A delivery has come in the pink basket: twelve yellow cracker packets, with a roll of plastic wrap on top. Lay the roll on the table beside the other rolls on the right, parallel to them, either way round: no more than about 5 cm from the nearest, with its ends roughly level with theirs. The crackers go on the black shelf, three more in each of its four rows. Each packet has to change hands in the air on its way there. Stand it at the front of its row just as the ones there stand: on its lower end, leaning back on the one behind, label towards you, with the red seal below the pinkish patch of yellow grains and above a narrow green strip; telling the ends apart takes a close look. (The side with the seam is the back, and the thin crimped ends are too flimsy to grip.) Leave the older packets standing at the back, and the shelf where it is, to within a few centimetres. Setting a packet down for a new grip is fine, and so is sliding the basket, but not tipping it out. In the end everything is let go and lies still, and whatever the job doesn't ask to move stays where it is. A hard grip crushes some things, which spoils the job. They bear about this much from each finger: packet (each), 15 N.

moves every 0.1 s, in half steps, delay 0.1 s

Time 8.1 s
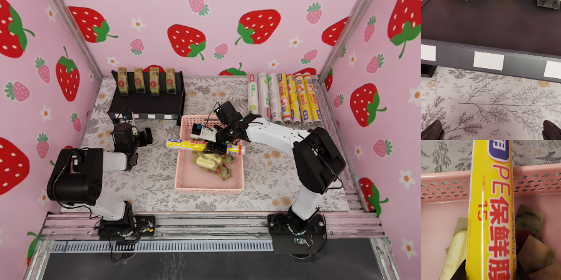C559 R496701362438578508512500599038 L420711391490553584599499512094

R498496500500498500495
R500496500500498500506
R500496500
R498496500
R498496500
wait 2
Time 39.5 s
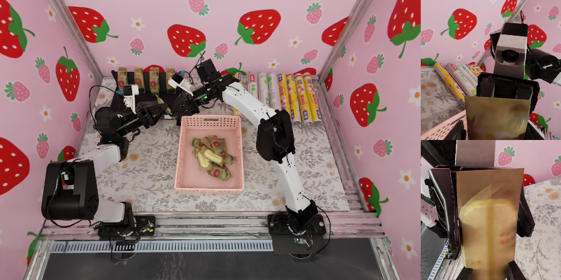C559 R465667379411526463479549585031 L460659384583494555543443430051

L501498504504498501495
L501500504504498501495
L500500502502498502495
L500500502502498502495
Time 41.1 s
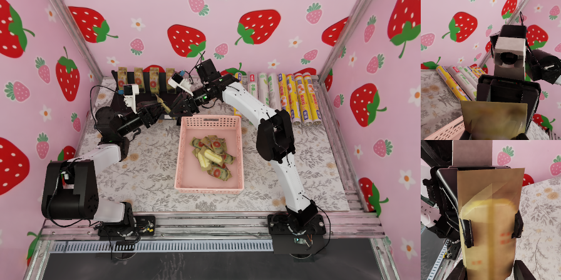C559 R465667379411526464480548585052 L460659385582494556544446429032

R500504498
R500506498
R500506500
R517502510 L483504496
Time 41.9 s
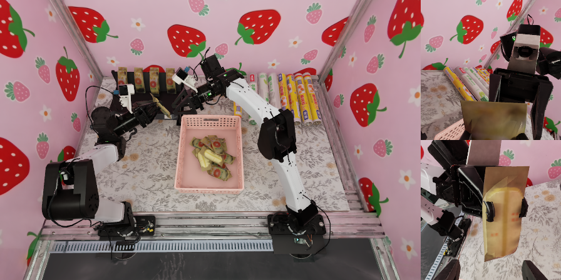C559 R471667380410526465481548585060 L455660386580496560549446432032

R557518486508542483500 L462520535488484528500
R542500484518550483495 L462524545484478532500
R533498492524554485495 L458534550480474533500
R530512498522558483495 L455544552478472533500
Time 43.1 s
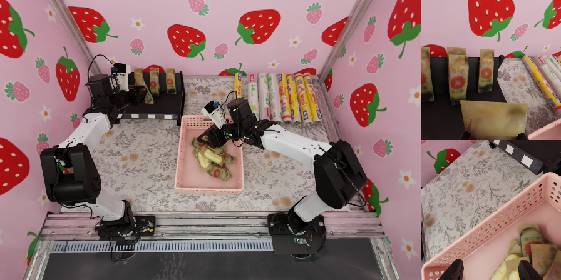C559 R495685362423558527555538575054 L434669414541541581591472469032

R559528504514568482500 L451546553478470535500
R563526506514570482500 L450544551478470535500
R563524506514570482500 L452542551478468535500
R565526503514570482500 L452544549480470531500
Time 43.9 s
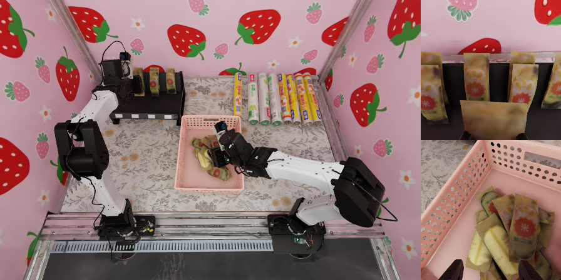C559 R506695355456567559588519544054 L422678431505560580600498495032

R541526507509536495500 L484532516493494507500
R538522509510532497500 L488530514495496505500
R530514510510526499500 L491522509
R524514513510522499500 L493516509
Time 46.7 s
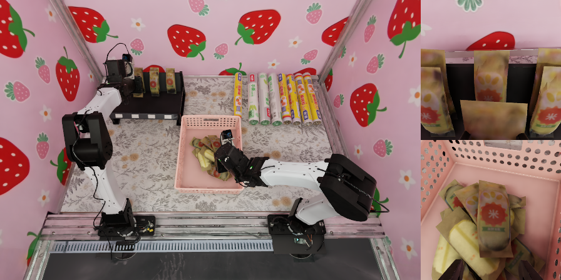C559 R511705356471566569595512528054 L418686437501562578600502498032

R495500523505498495500 L499504508
R491500521506498497500 L499504508
R489496526506498499500 L499504510
R490494528506498499500 L499506508
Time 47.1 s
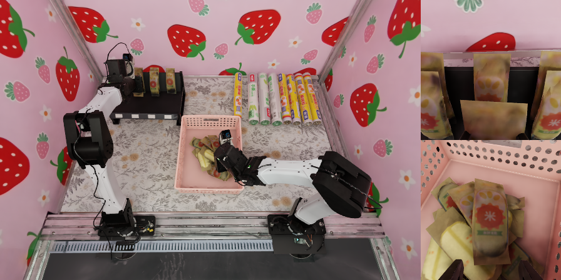C559 R511708357473567569595509529054 L418686438501562578600502498032

R490494528506498499500 L499508508
R485492526506496499500 L499508508
R485490524504496501500 L499506508
R483488524504496501500 L499508506
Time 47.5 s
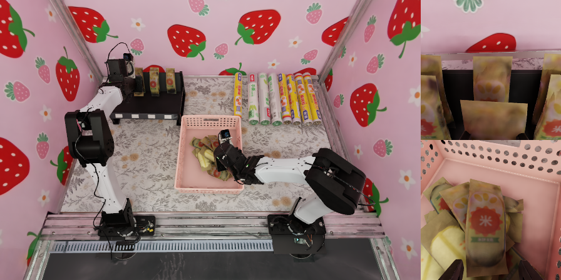C559 R512710360474567570596507529054 L418687440501562578600502498032

R481488525504496503500 L499508506
R479492525504496503500 L499510508
R479494525503496504500 L499512508
R479494525503496504500 L497512508
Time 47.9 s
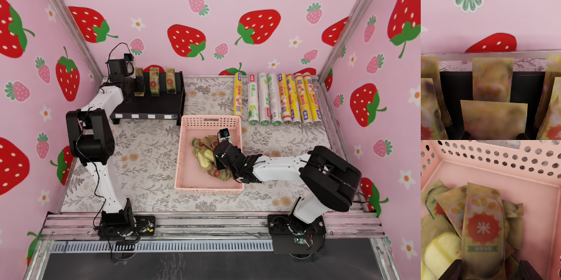C559 R511711362475566571596505529054 L418688441501562578600502498032

R477492525503496506500 L499512504
R477492523503496506500 L499512504
R477494523503496506500 L498512502
R477494523503494506500 L498514500
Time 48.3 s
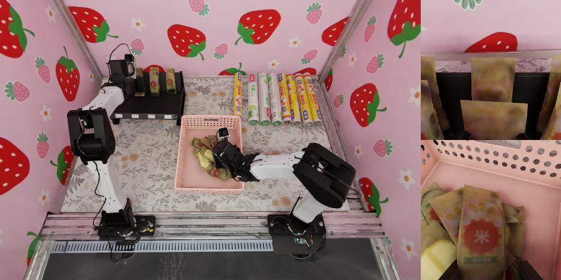C559 R510713364476566571596505528054 L418690442501562578600502498032

R478490519503494506495 L498514498
R482488515501494504495 L497514496
R481488511501494504495 L497516494
R483488510501494504495 L497516494
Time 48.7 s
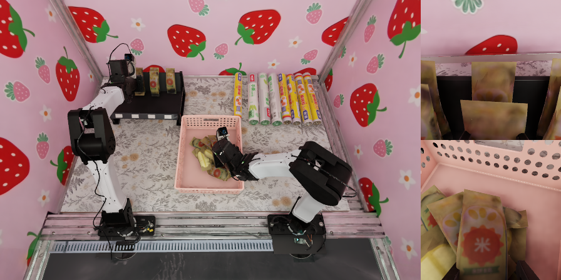C559 R509713365475565571596506528048 L418689443501561579600502498032

R485490510500494502495 L499518494
R487490510500496502495 L499518494
R489490508500496502495 L499516494
R492494503500498502495 L499510496
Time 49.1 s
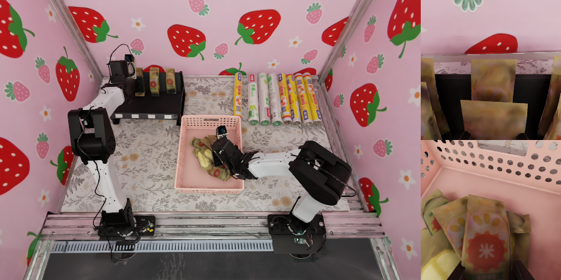C559 R508712366473565571595507529042 L418691442501561579600502498032

R498500500500498500495
R500500500500500500495
R500500500500500500495
R500500500500500500495
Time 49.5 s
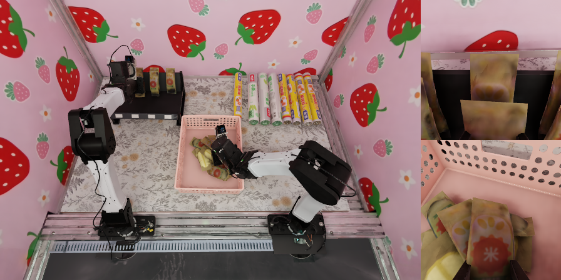C559 R508712366472565571595507531034 L418692442501562578600501498032

hold
hold
hold
hold
L500500500500498500520
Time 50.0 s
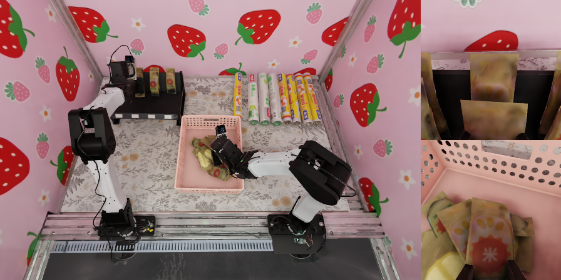C559 R508712366472565571595507531031 L418692442501562578600501498032

L500500500500498500520
L500500500500498500512
hold
hold
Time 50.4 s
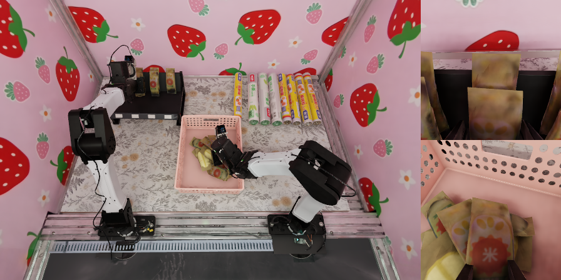C559 R508712366472565571595507531031 L418692442500562578600501499052

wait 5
R494488499 L500486488
R489474495 L501474474
R481456492 L503456459500500500512
R481446490 L503428449504500501512
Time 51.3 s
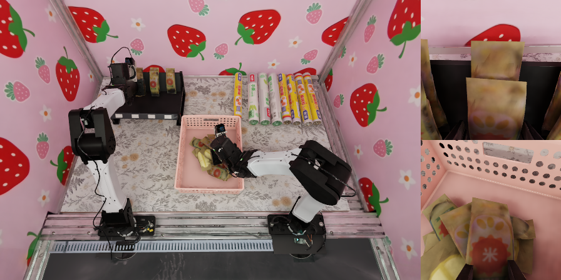C559 R506710367472565570595507531031 L418695439500565576600501499057

R472432484508500497500 L511400432502498498507
R469422480515502494500 L521392416497496494500
R473434479523502489500 L534416409487494490500
R481448482526502486500 L550448405478492485500
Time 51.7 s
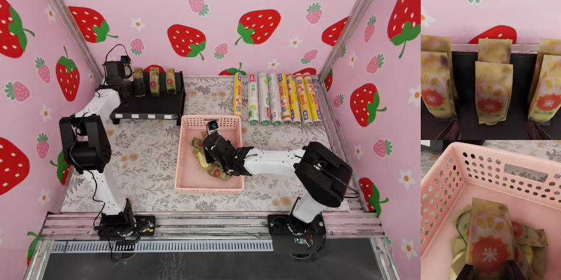C559 R499702365470563572594505534031 L419683431499564577600500501064

R492460489526504486500 L554476408470492484500
R491464495530504486500 L552490406465490482500
R483460496532502486500 L550486405465488480500
R480462499533502488500 L545470411469486482500
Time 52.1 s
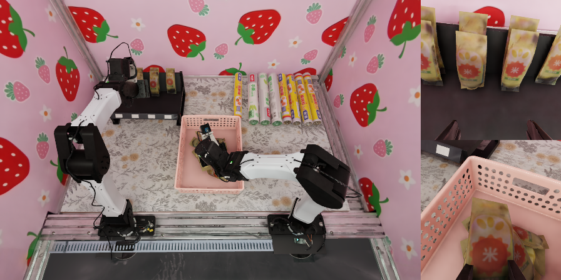C559 R496697362473555579593494536031 L428682417503576565600492505064

R477464497533500488500 L547452413473486481500
R477464497535500487500 L549448411475486481500
R477464497533500490500 L545452411476486483500
R475462497535500489500 L546458407472486484500
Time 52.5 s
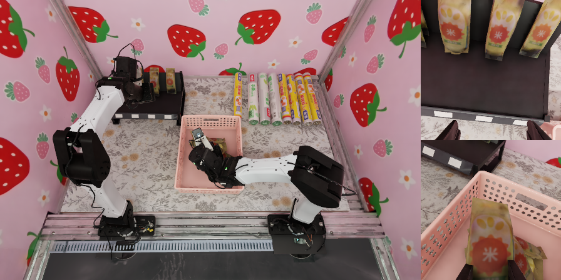C559 R492695361474547584591484537031 L435679408506583555598485512064

R475460497535500489500 L548460407469486482500
R477460495533502490500 L544460409472486484500
R477460493533500492500 L546460403471486482500
R475458493535500491500 L547460399471486480500
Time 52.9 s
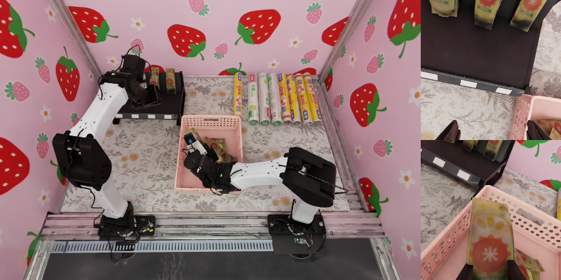C559 R487692360474535590588471537031 L444676396509590542596481522064

R477460493533500492500 L548458403471486480500
R477462491533500490500 L550458403471486480500
R477462491533500490500 L551458400469486480500
R479464491531500492500 L547462401469488480500
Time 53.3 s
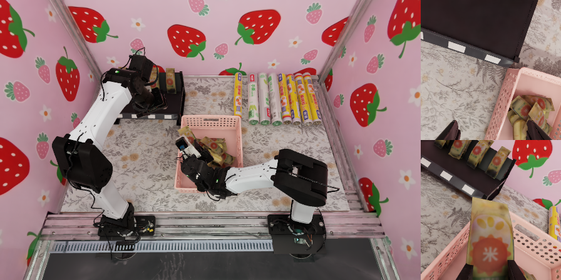C559 R483689359473524593586462535031 L451674387514594532593477529064

R478464489531500492500 L547462399469488480500
R480464489527500494500 L543462401471488480500
R482466488526500495500 L540462408473488481500
R489472491518502498500 L527464428480490487500
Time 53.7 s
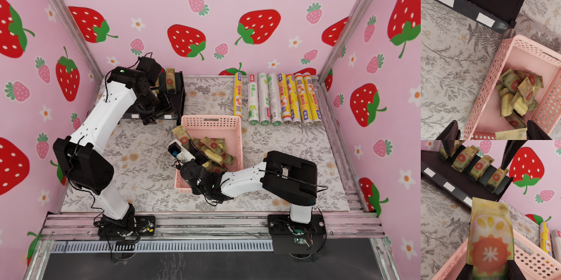C559 R479686358472513595582453531031 L459672376520596519589474538064

R491474493516502498500 L520464437484492488500
R491476493514502500500 L516466441486494488500
R489478491514500500500 L519466443487494490500
R491482491512500500500 L517466445489496489500
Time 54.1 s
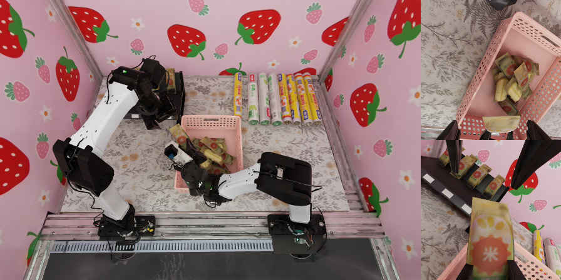C559 R477684358472507596581448528031 L463671370524596513586473543064

R493484491510500501500 L513468450489496491500
R495486493506500503500 L507470459493498493500
R495486493504500503500 L505470461493498493500
R493488491504500501500 L507468461493498493500
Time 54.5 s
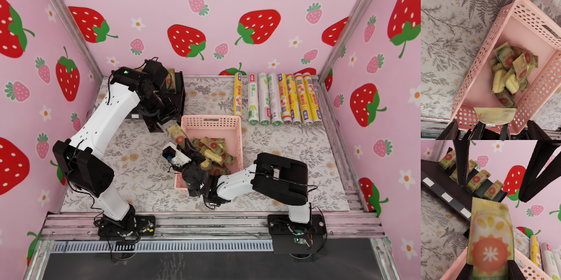C559 R476682357471503596580445526031 L465670367526596509584473547064

R493490491506500501500 L509468459493500493500
R493492491506500501500 L510468456493500493500
R495494491 L505470461495500495500
R497494492 L501470466
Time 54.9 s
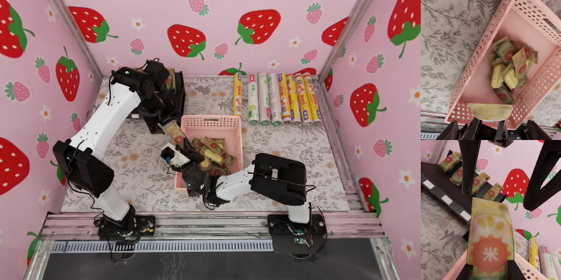C559 R476682357471502596579444525031 L467670365528596507583473548064

R497492492 L498472470
R499494494 L498472472
R499496494 L496474472
R499496494 L496472472
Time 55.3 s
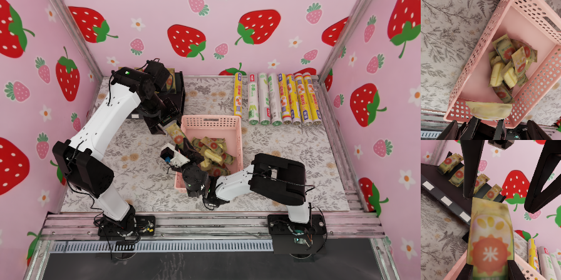C559 R475681357471501596579444524031 L467669364528596506583472549064

R499498496 L497476476
L498484484
L499496490
L500504498
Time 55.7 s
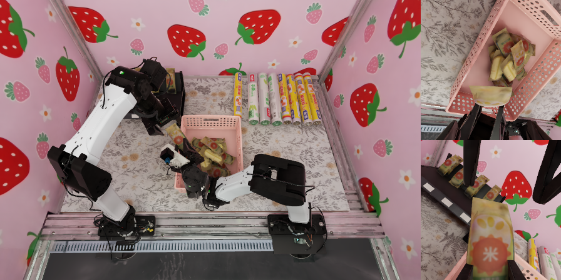C559 R475681356471500596580445524031 L467666361530595507583471548064

L500504502
L501504504
L503504504
L501504504
L501504504
L501504504
L501504504
L500504502
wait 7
L506520503500502498500
L511536507
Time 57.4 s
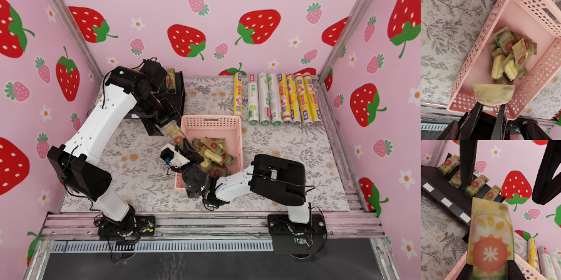C559 R475681356471500596580445524031 L467666361530595506583472549064

L513534508
L515524510503502494500
L518518512507502493500
L515520508505500493500
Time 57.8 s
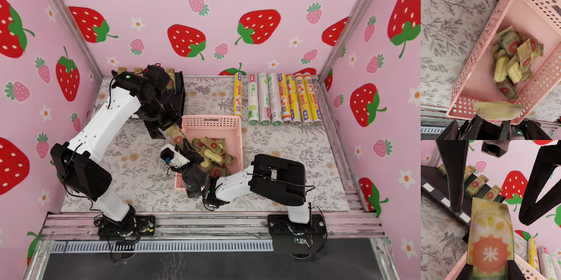C559 R475681356471500596580445524031 L468672361529596503583473549064

L515516506505500495500
L511502507507500495500
L511500507507500495495
L509502505505500495495
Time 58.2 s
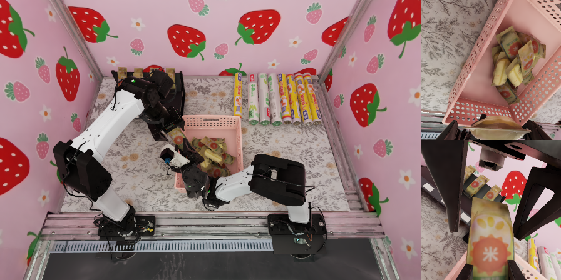C559 R475681356471500596580445524031 L469676362530595503583473548063

L508506503503500496495
L508508501503498496495
L508504501503498496495
L508498501505498495495
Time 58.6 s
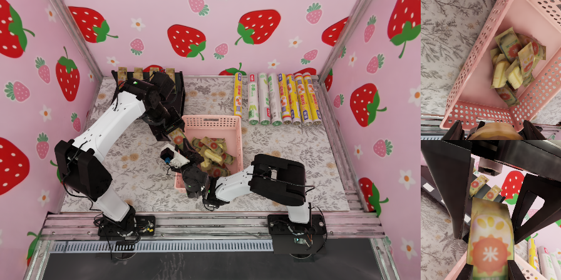C559 R475681356471500596580445524031 L470679362530595503583472548056

L506490501505500495495
L504488501506500497495
L502488500504500497495
L502488500504500497495
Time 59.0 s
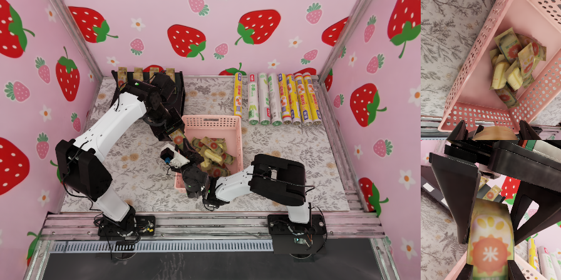C559 R475681356471500596580445524031 L470679362530595503583472548049

L502488500504500497495
L502490500504500497495
L502490500504500497495
L502492500504500497495
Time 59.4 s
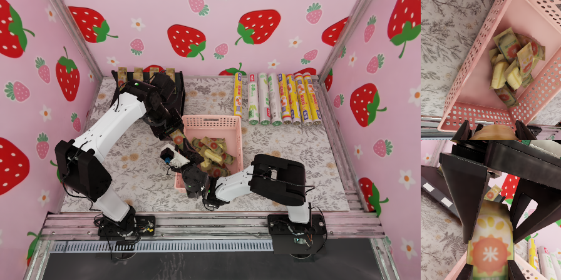C559 R475681356471500596580445524031 L470679362531595504583471548042

L500496500502500498495
L500500500500500500495
L500502500500500500495
L500502500500500500495
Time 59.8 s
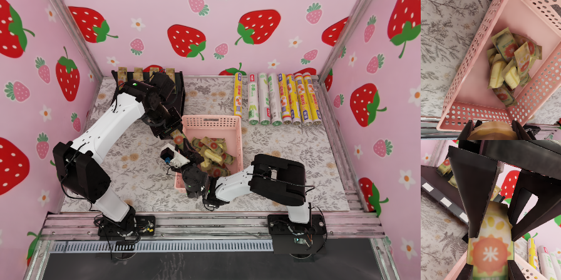C559 R476681356472500596580445524031 L471678362531595505583470547035

hold
hold
hold
R498502500500498498529
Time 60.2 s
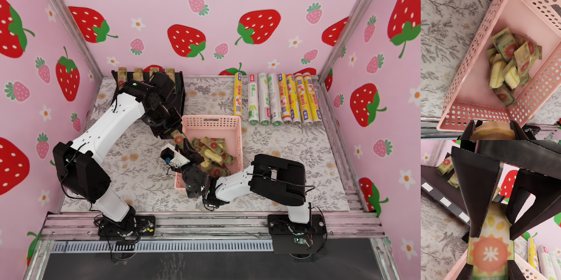C559 R476681356472500596580445524031 L471678362531595505583470547032

R498502500500500498529
R498500500500500500516
hold
hold
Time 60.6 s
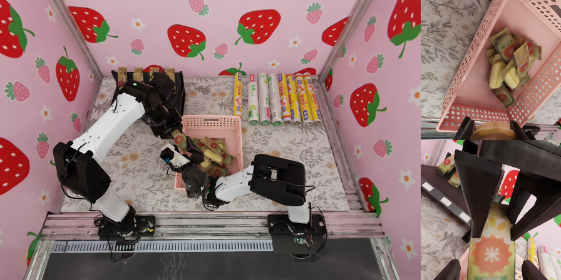C559 R475681356472500596580445524060 L471678363532595506583469547032

hold
R508508485 L493496511
R516518472500500498500 L489492522500500502500
R534530465491500493500 L483488543505504505500
R550538467484504488500 L480486561507506507500
R558530496474508483500 L476496578512512515500
R559512520467512482500 L473504584515516520500
